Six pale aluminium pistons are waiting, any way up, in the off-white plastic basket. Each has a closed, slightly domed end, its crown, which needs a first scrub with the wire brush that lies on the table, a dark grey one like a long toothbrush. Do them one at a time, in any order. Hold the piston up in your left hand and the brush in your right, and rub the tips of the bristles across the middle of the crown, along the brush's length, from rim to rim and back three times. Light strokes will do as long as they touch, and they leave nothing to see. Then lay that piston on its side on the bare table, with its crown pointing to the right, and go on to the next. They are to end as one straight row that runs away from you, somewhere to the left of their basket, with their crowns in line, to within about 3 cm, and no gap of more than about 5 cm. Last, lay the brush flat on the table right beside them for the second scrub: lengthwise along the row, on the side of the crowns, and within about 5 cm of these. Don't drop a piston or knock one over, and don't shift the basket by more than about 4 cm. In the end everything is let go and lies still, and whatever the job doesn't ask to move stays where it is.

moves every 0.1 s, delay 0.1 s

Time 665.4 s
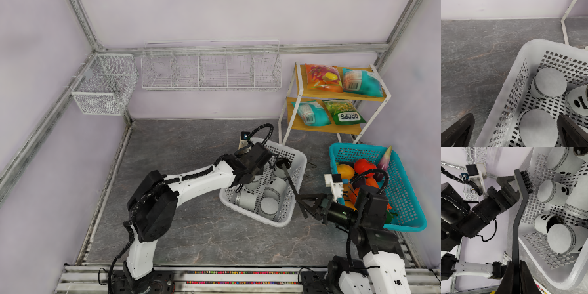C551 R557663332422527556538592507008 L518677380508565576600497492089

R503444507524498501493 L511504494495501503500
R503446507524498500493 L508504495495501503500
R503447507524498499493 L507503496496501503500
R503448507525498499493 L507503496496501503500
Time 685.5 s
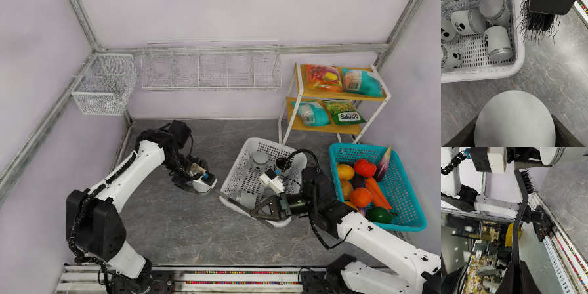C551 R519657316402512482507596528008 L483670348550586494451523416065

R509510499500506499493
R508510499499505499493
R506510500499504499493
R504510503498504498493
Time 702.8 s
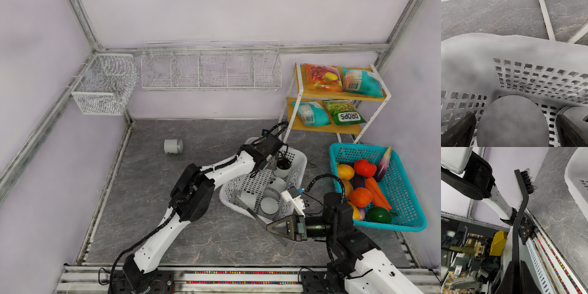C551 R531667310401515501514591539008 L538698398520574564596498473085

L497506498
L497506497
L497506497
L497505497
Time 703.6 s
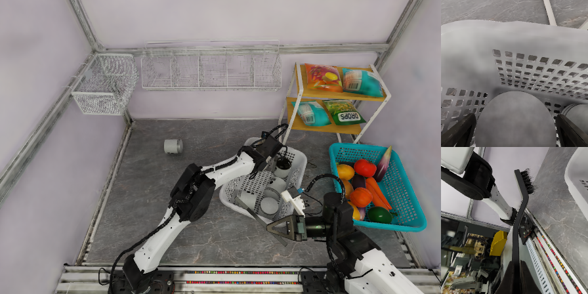C551 R531667310401515501514591539008 L537700397519575563596499472085

L500497500
L500497500
L500497500
L500496500
L500496501
L500496501
L500496500501500499465
L500496500501500499465
L500496500501500499482
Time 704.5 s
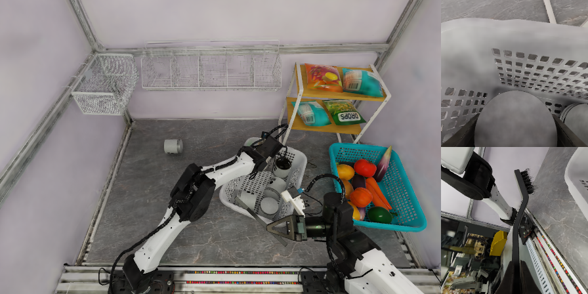C551 R531667310401515501514591539008 L537700397519575563596499472067

L500496500501500500486
L500496500501500500486
L500496500501499500486
L499490500501502500490
L499483499502504500490
L498469498504510501490
L499454499506515500490
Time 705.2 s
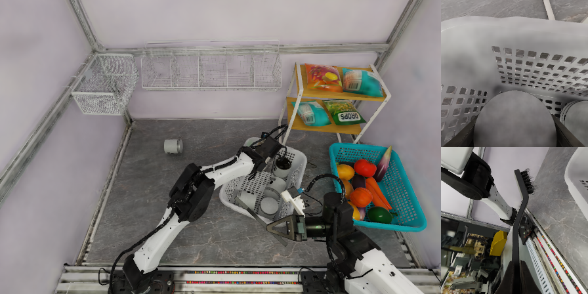C551 R531667310401515501514591539008 L536700396519575563595501470065

L502452501506514499490
L504446502508516498490
L505448500508518499490
L505454498507518500490
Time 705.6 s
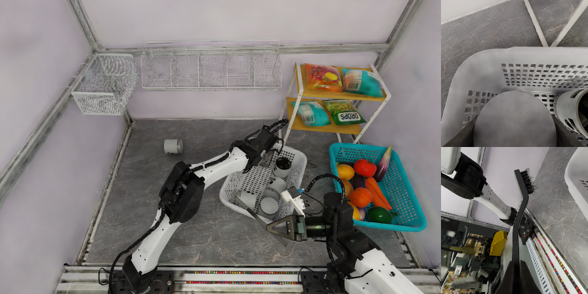C551 R531667310401515501514591539008 L535687396527573563590503457065

L504452498507519500490
L503450497507520500490
L503453497506519500490
L499451492507520501490
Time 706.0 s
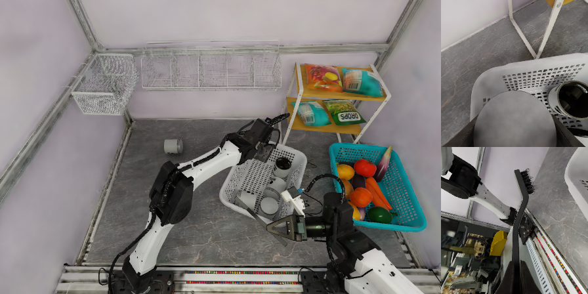C551 R531667310401515501514591539008 L534675395536570561582507443065

L496449488508522501490
L496453488508519500490
L489460482508519500490
L483472477507519501490
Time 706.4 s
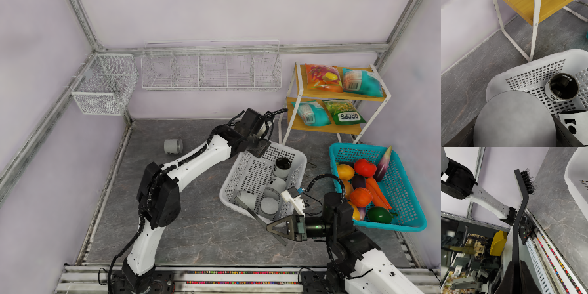C551 R531667310401515501514591539008 L531662392545568558571513430065

L480481474506519502490
L481478475507519500490
L482474476509520499490
L482473475510520499490
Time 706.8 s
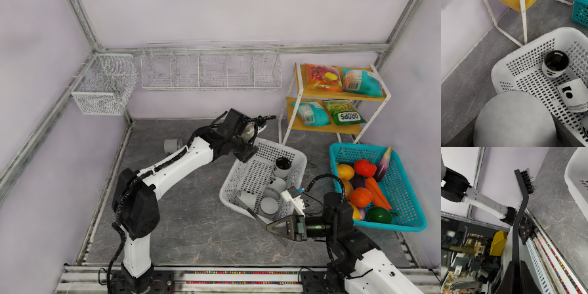C551 R531667310401515501514591539008 L521659383549570552558518420065

L492476484509516497490
L492478484508516497490
L490482482508518498490
L483485477507519500490
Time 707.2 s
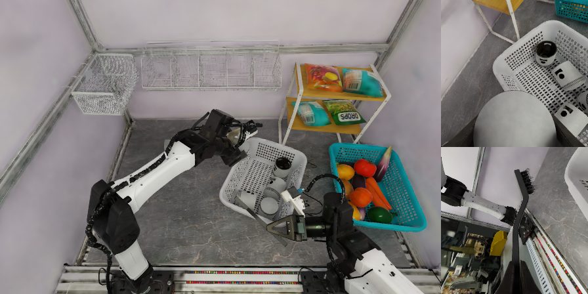C551 R531667310401515501514591539008 L513654375555568548546524414065

L479486474507522501490
L479490471506525503490
L489496477503521502490
L492509478500523505490
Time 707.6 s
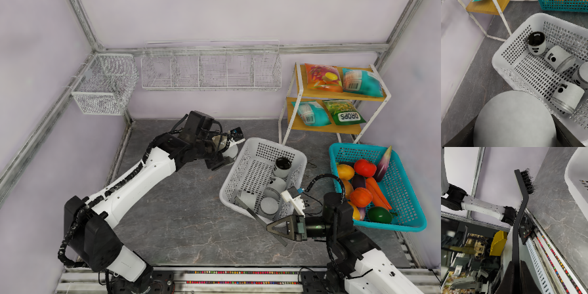C551 R531667310401515501514591539008 L503651368560567543531531410065

L493518478498525506490
L487524476497528508490
L484525474497529509490
L485524472497530509490
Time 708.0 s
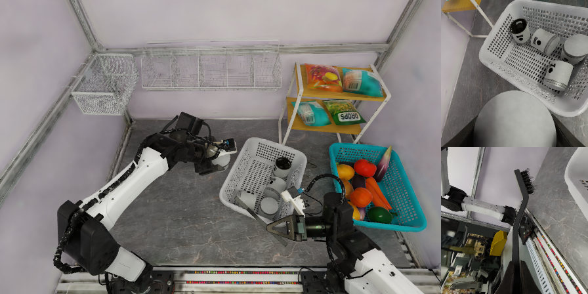C551 R531667310401515501514591539008 L497655363560573532510533406065

L485525470496531508490
R496497501499499500493 L485527470495531509490
R491494502499498500493 L484529470494531509490
R480486509497496500493 L485530471493529508490
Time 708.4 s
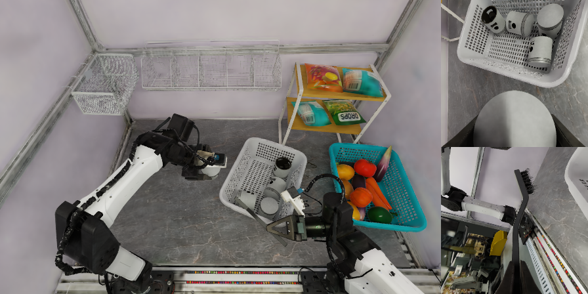C551 R531668309401515500514591538008 L489661357557580518482533407065

R472479517497495500493 L486530472491527508490
R475480519498497500493 L492524477491521505490
R474479523499498500493 L497519480491516502490
R473480524499498500493 L499515484491512501490
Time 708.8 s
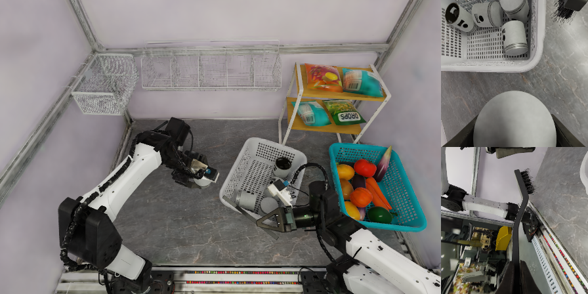C551 R523665313402517490513594533008 L483667352550586506459530414065

R469478526499496499493 L500514486491510500490
R479485519 L501513488491507500490
R483488515499499499493 L503512490490504499490
R485489511499499499493 L504511491490502498490
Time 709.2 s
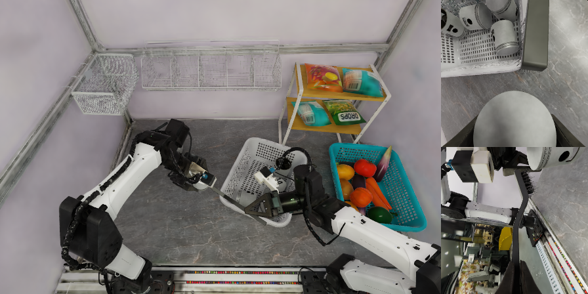C551 R515659320403518485512594531008 L482668350549587502451530418065

R483491513497498498493 L504510492490502498490
R485494512496498498493 L505510492490501498490
R489496509496499498493 L505510492490501498490
R491497505497498498493 L505507493492501498490
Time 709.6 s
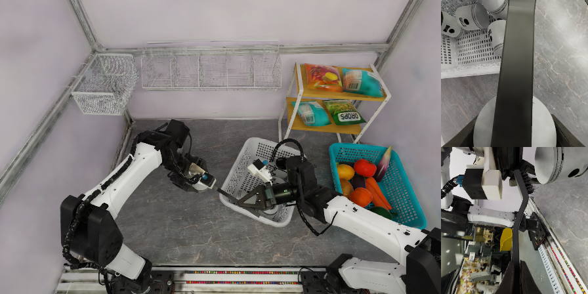C551 R510656324403518483512594531008 L482670349548588500450527418065

R492496503497498498493 L505502495494501498490
R492496503497498498493 L503499496497500498490
R493497503497498499493 L502498498
R493498503497498499493 L502497500
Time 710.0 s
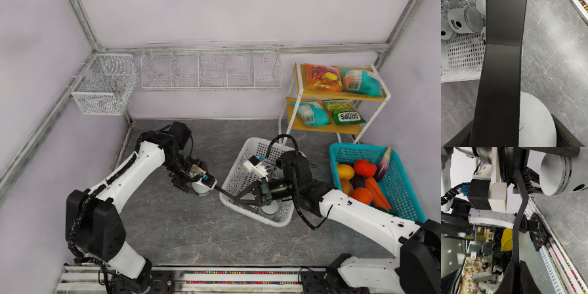C551 R508655327404519481513595529008 L482672348549587494450522416065

R494499502498498499493 L501498501
R496498500 L500498501
R498498498 L500498501
R499499497 L500498501
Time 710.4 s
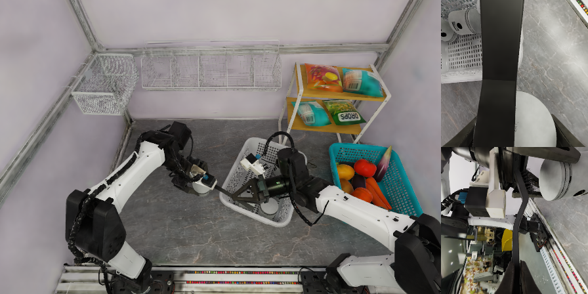C551 R506655328404519481514595528008 L483672347549587493450522416065

R499500497 L500498501
R499499497 L500498501
R499499498 L500498501
L500498501
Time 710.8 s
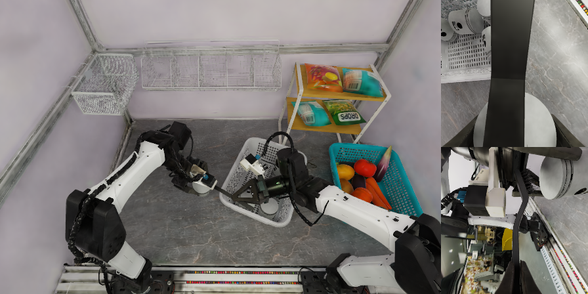C551 R506654328404520480514595528008 L483672347549587493450522416065

L500498501
L500498501
L500498501
L500498501
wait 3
R502507502498501499493
R504514503496502497493
R511520500495503497493
R518525495494504496493
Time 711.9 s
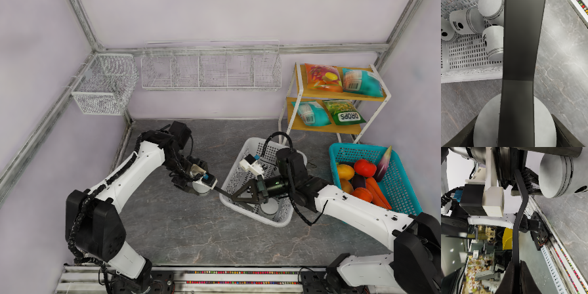C551 R506655327404520479514595527008 L483671348550587494451522416065

R522524491495505497493
R523515488498505499493
R512510494498503498493
R501505503498502498493
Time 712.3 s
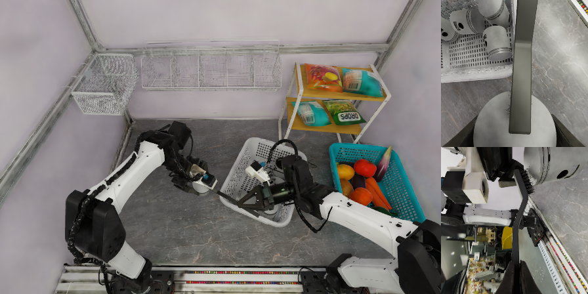C551 R511660325404521481516596523008 L483671348550587494451523416065

R486500513498499498493
R475496520498498499493
R469494524499497499493
R467495524500498499493 L502499500
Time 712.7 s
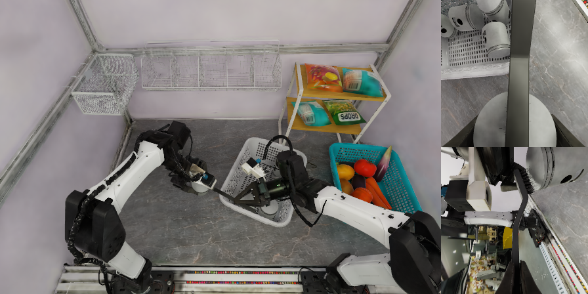C551 R507659328405520477515596523008 L482671348548588495451522416065

R474497520 L503499499
R481499516500501499493 L503499499
R495503507499502498493 L502499499
R505506502499504498493 L502500499
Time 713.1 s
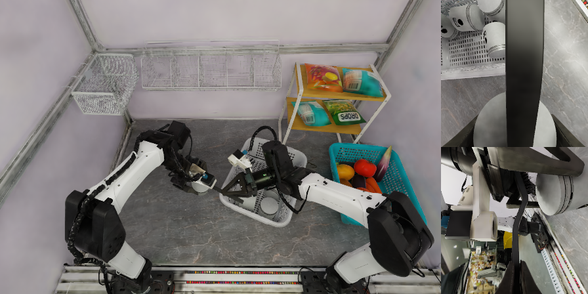C551 R498657333406520473513596525008 L482671348549587495451523416065

R518509493498506497493
R529513486498507497493
R537516479497509497493
R539516481498510497493
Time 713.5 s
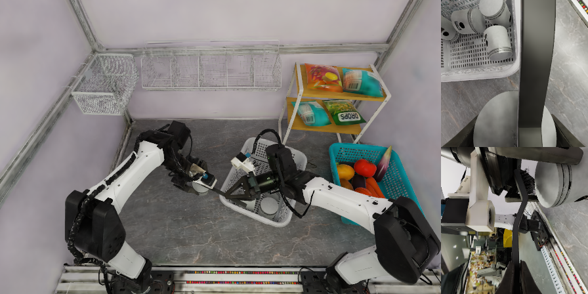C551 R502658330405520474513596525008 L483671348550586494451523416065

R532514485498509497493
R524512490498508498493
R509509499498505498493
R499508506498503497493
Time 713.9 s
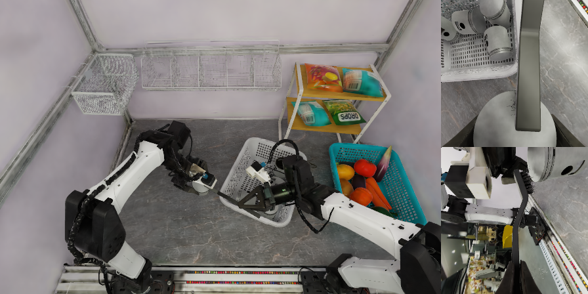C551 R511659324404520480515596524008 L483671348550586494451523416065

R485502516498501498493
R475497523499499498493
R468493526500498499493
R467493526501498499493
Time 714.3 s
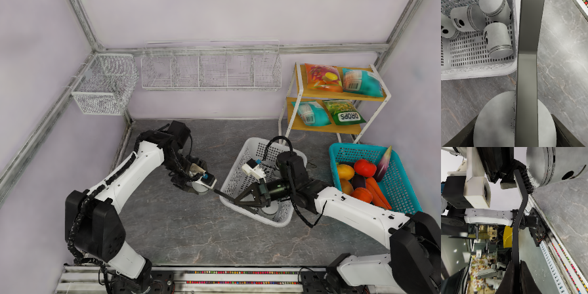C551 R507659328405520477515596523008 L482671348549587496451523416065

R474497520 L502500498
R481499516 L502500498
R495503506500503498493 L501500498
R505505501499504498493
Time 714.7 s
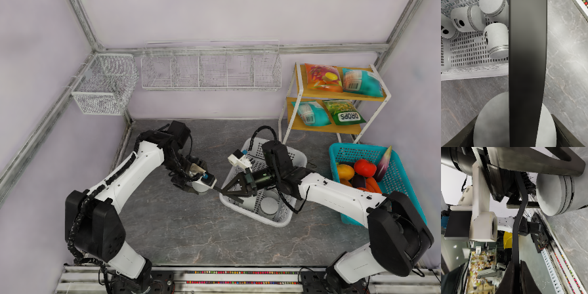C551 R498656333406520473513596525008 L482671348549587495451523416065

R519508493498506498493
R530511486498507497493
R537514480498508497493
R539514481498509498493
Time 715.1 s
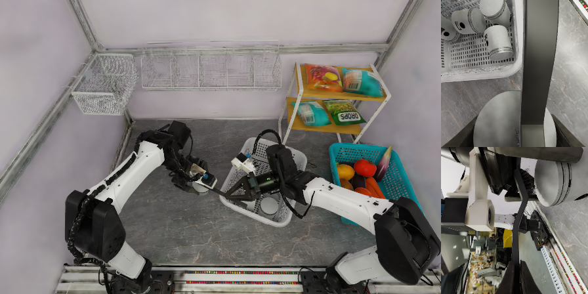C551 R503657330405520475514596524008 L483671348550586495451523416065

R532515484499508498493
R524513489499507498493
R509508499499505498493
R499506506498503498493
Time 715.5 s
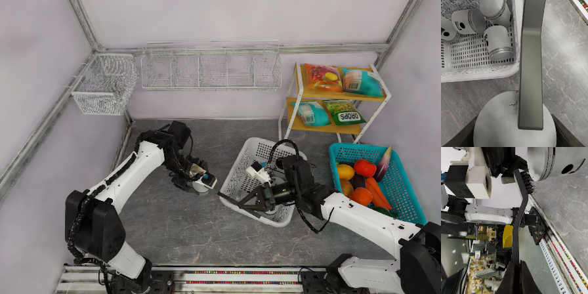C551 R511659324404520479515596524008 L483671348550586495451523416065

R486503514498501498493
R475498521499499498493
R468492526501498499493
R466492527501499499493 L502500499
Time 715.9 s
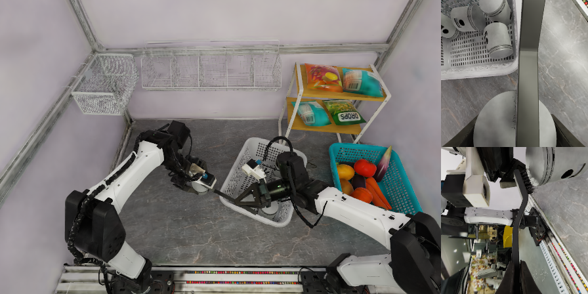C551 R508659326405520477515596522008 L482671348549587495451523416065

R474496521501500499493 L502500499
R481498516 L502500499
R495502507
R505504501499504498493
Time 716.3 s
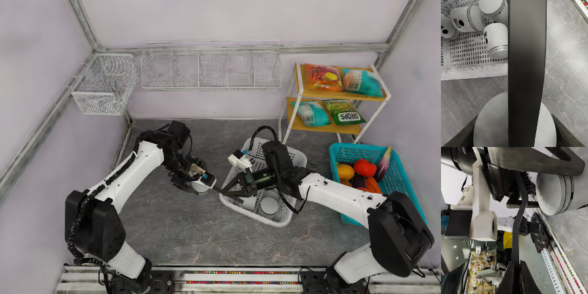C551 R498656333406520473513596525008 L482671348549587495451523416065

R519508493499505498493
R530511485498507498493
R537513479498508498493
R539514480499509498493
